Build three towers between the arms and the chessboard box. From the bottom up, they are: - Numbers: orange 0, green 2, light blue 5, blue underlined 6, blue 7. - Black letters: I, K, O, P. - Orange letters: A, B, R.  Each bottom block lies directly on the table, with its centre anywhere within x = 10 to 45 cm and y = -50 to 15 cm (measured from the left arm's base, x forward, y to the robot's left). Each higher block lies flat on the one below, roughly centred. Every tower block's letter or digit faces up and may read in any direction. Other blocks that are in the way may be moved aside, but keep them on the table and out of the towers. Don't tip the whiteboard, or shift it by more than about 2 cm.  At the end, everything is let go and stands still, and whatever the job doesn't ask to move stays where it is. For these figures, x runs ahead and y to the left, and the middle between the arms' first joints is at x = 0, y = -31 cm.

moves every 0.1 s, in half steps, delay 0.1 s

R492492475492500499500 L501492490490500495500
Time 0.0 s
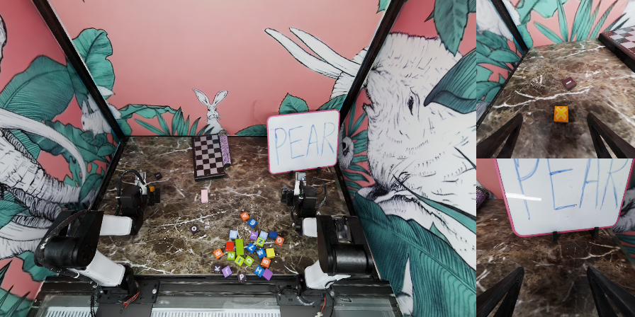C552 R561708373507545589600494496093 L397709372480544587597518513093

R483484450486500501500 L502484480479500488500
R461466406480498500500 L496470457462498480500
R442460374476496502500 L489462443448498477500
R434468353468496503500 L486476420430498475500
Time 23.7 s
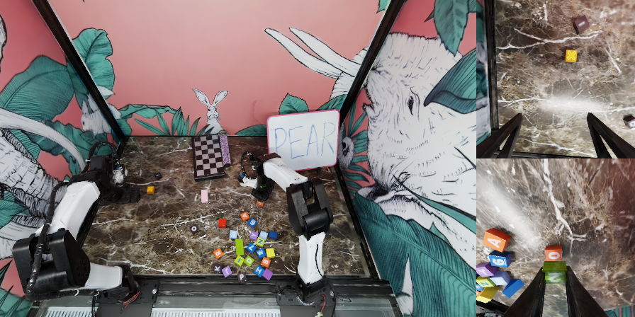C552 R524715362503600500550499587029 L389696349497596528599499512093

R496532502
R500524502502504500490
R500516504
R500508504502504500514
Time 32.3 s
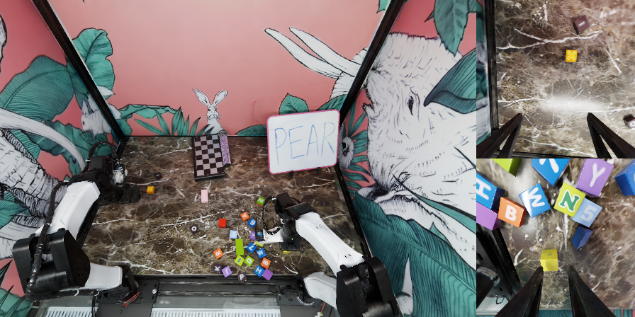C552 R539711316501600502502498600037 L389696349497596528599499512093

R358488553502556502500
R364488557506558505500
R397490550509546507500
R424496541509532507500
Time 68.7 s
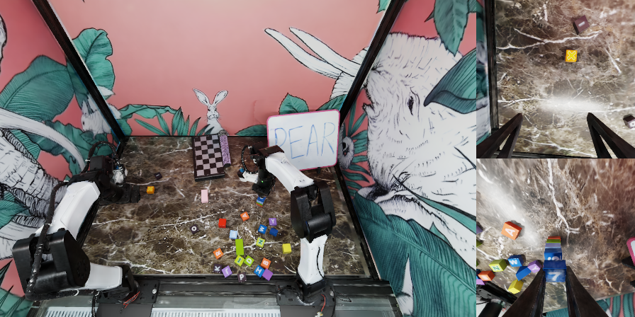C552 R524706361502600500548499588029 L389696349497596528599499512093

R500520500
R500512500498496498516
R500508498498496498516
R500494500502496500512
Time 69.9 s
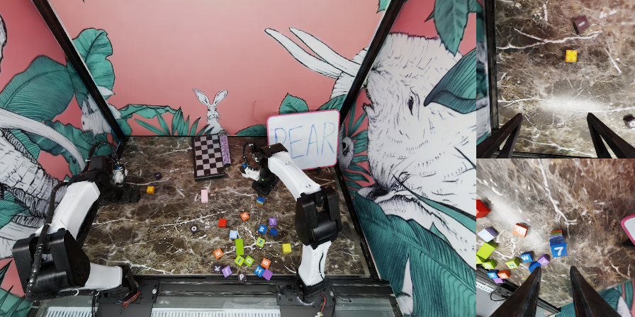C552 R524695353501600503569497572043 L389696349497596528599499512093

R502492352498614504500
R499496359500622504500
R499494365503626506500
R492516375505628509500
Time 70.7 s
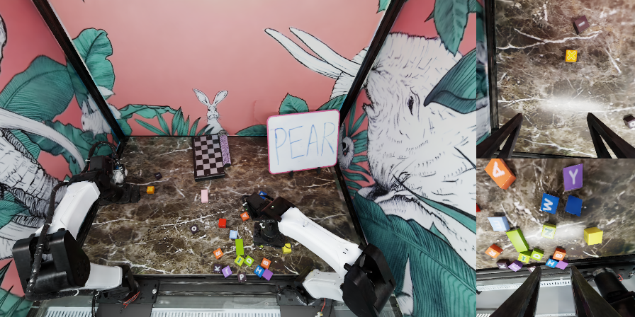C552 R524705305500600496597499474043 L389696349497596528599499512093

R496552457506558503500
R497538486506532501500
R502530496504514498500
R502514504506506499500
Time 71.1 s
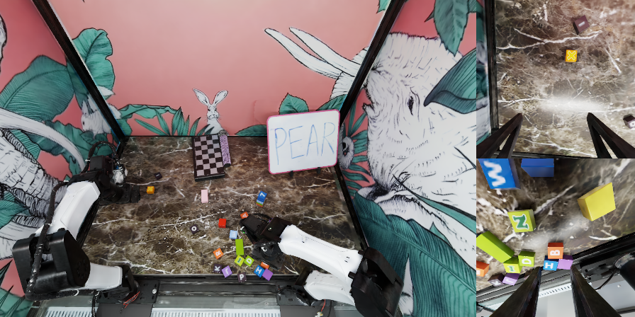C552 R525713298501600495588497454043 L389696349497596528599499512093

R502506504
R501502506
R504500504
R504500504
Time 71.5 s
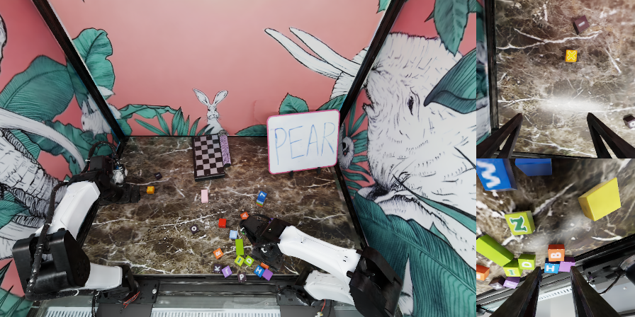C552 R524714298500600495588498452043 L389696349497596528599499512093

R506500503
R506500503
R506500505
R504500504
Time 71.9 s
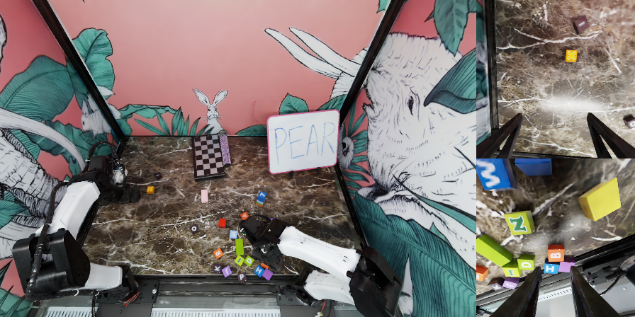C552 R524714298501600496588497453043 L389696349497596528599499512093

R502498504
hold
hold
hold
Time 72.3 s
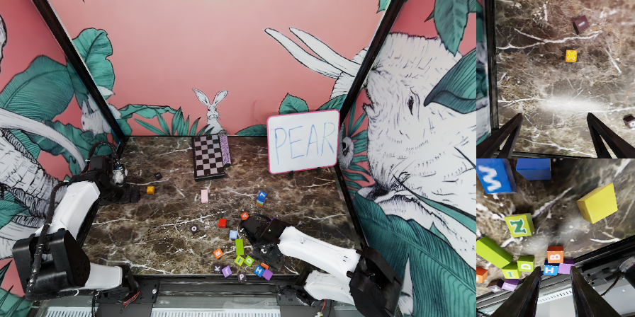C552 R525714299502600497588497453043 L389696349497596528599499512093

hold
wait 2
R496516504
R491532509498498500500
R493546507
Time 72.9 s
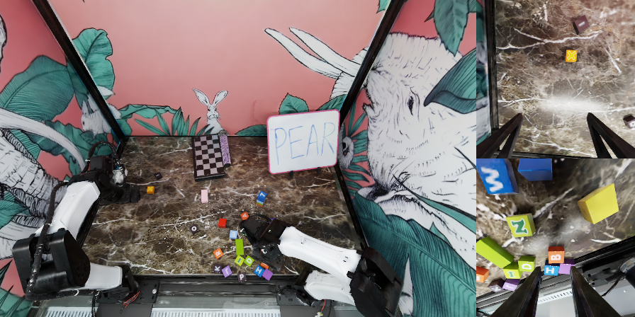C552 R525715299501600498588498453043 L389696349497596528599499512093

R495550506
R498542502
R500534500498498502500
R500524500
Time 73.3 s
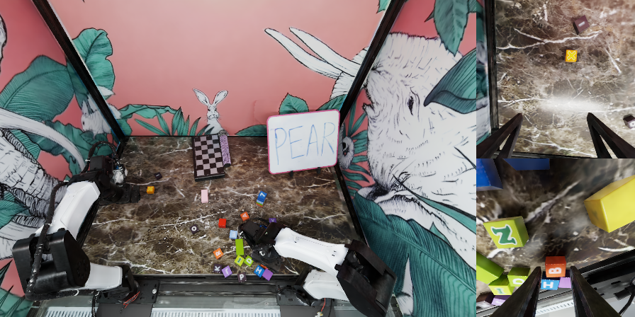C552 R525722299503600497588496453043 L389696349497596528599499512093

R502518500496498498500
R502512500496498498477
R502510498496498498477
R498502502498498500488
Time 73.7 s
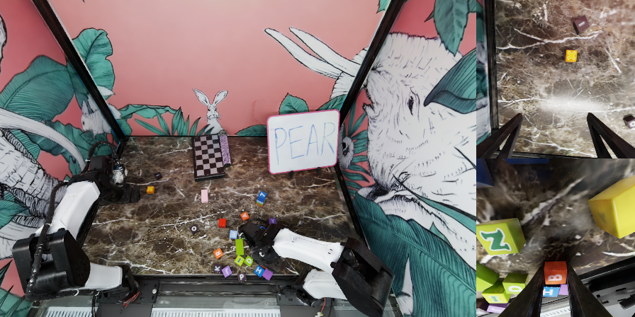C552 R525724299503600496588495453029 L389696349497596528599499512093

R494496503500498502492
R502478498496494500492
R511458493494490495492
R503436506492476495490
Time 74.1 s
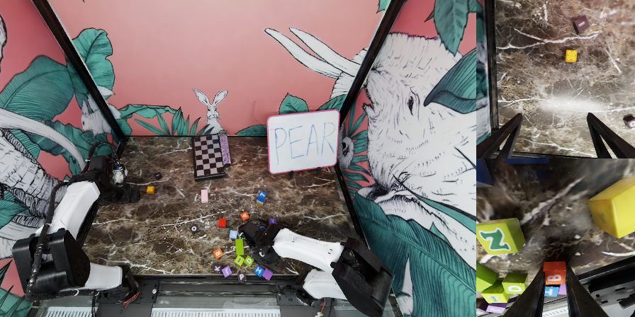C552 R525722298504600496589495454029 L389696349497596528599499512093

R496424524490464495490
R476426566492444497490
R461436597492428497490
R450462618494416499490
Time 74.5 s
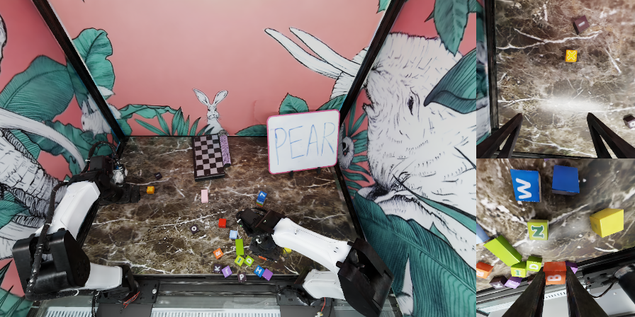C552 R520710309504600496596496472029 L389696349497596528599499512093

R448484628498406502490
R454496622496402502490
R454496622496398502490
R452494618502410504490
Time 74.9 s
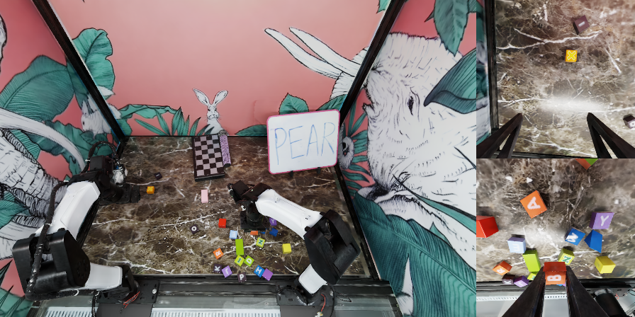C552 R513708327504600497600496507029 L389696349497596528599499512093

R453496612503422506490
R466514585504446504490
R472530564504464504490
R490542523498480500490
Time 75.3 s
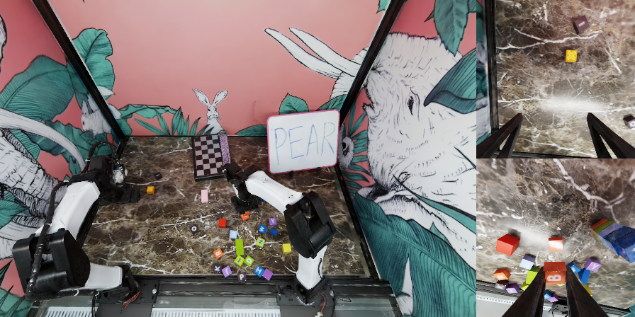C552 R505709344502600501591498541029 L389696349497596528599499512093

R498544500494490499490
R500532496494496499490
R502526496494496499490
R498518502
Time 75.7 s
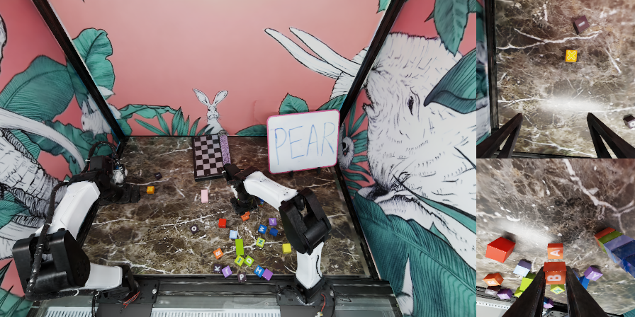C552 R506712344503600500590498544029 L389696349497596528599499512093

R498516502
R498516500
R498516500
R498514500
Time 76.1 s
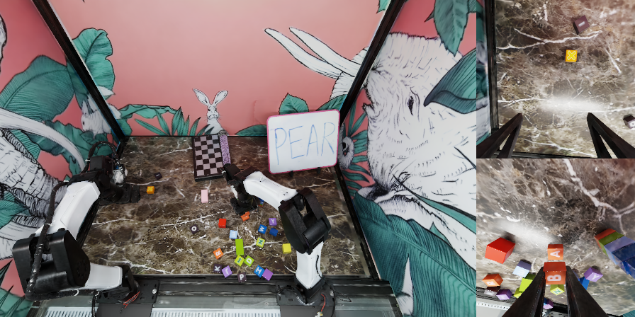C552 R505713344503600500589498545028 L389696349497596528599499512093

R500510500
hold
hold
hold
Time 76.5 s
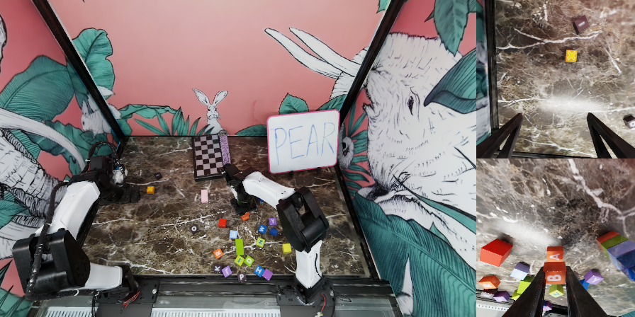C552 R505714345503600499589498546028 L389696349497596528599499512093

hold
hold
hold
hold
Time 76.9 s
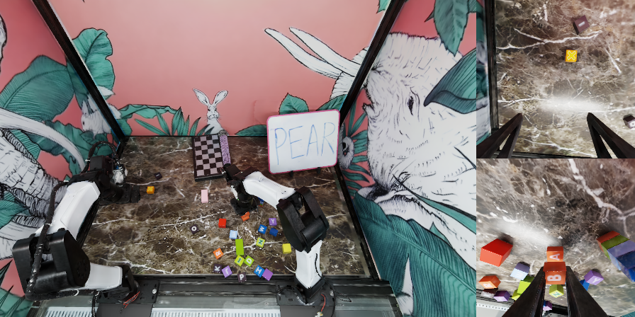C552 R505714345503600499589498546028 L389696349497596528599499512093

R502512504
R501526510
R501534508
R502534504
R500524500
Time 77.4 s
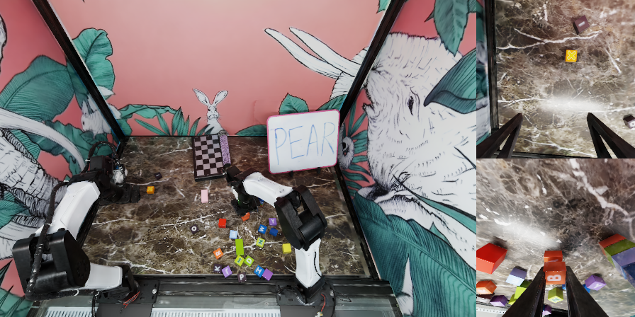C552 R506719345504600497589498545028 L389696349497596528599499512093

R498514502502498500490
R498506504502498500514
R498506502502498500513
R495494506504500502509
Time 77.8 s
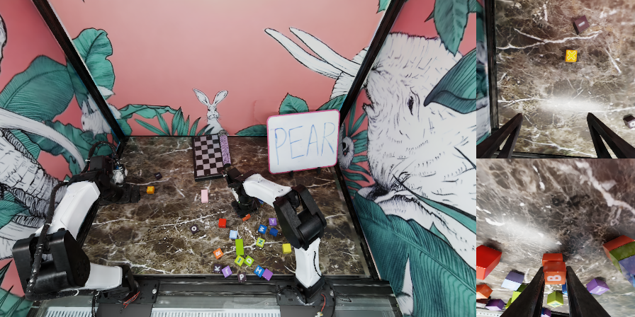C552 R507720345503600498589498545040 L389696349497596528599499512093

R491480511506500503500
R494458501504502502500
R497434494502502500500
R482410480504504502508
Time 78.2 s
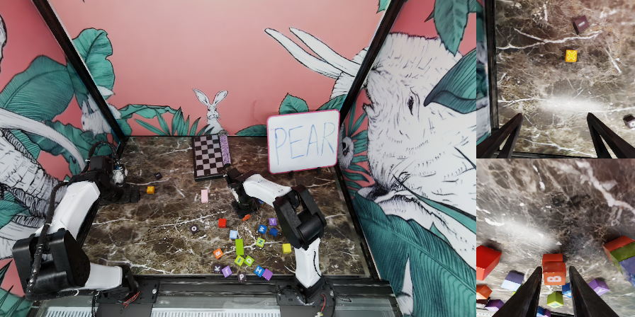C552 R507719344504600497589498546040 L389696349497596528599499512093

R467392469508506505508
R443410424508506505505
R425438384504504502500
R413466357502500502500
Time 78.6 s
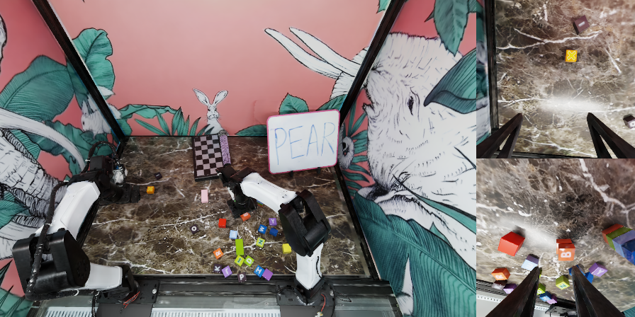C552 R500709339502600500589498546048 L389696349497596528599499512093

R412482351502500502500
R414490373504500504500
R409488397505502509500
R436508430503504506500
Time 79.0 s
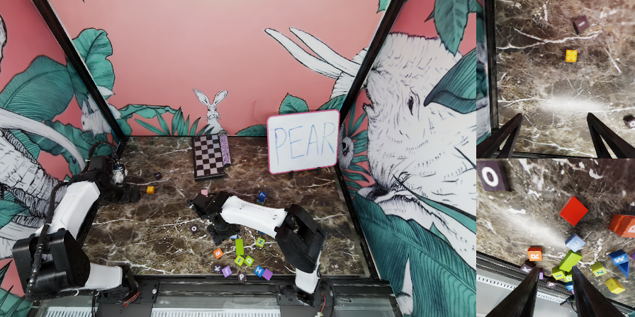C552 R484709312502600499584499555048 L389696349497596528599499512093

R460532452502504502500
R482536478
R501534490500506496500
R500516498
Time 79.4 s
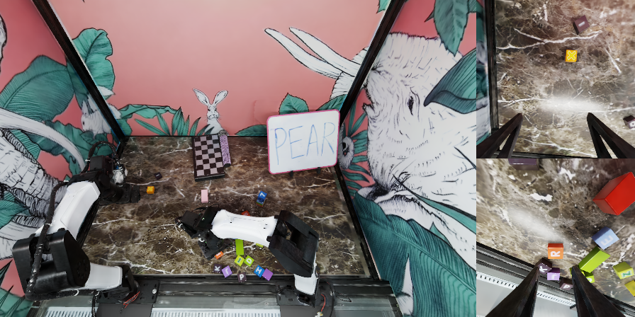C552 R481714306503600498584498555048 L389696349497596528599499512093

R494504499
R494500499
hold
hold
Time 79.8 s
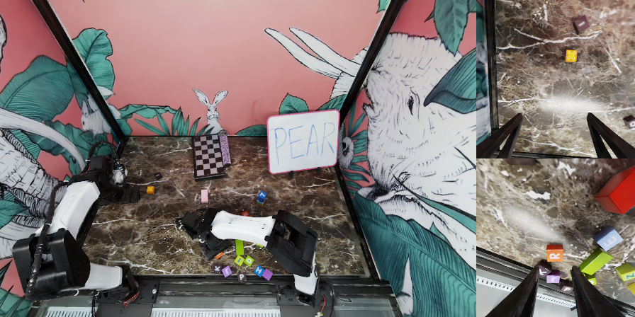C552 R480714306503600498584499554048 L389696349497596528599499512093

hold
R492514501504502502500
R487528505
R491540505
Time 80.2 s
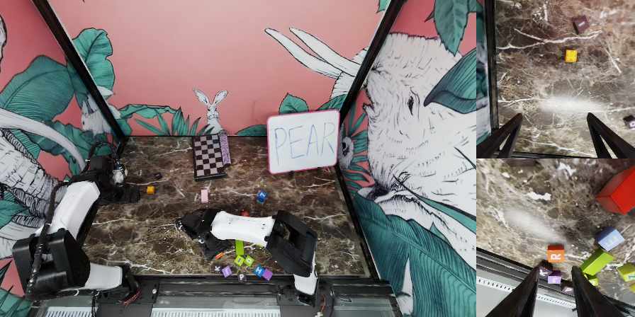C552 R480716306502600498585499553048 L389696349497596528599499512093

R495544506
R500538504
R500532504502500500500
R500520504
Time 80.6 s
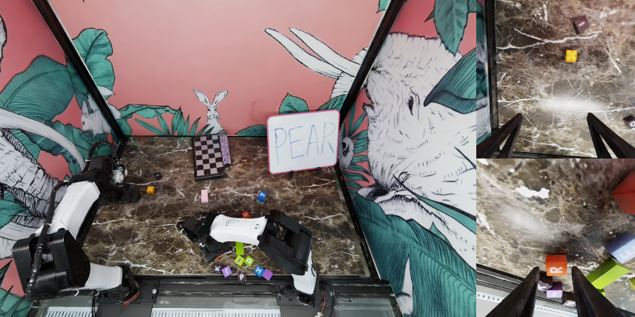C552 R480722306503600498585498553048 L389696349497596528599499512093

R500514502
R502506502502500500472
R502502502502500498472
R495490506504500502485
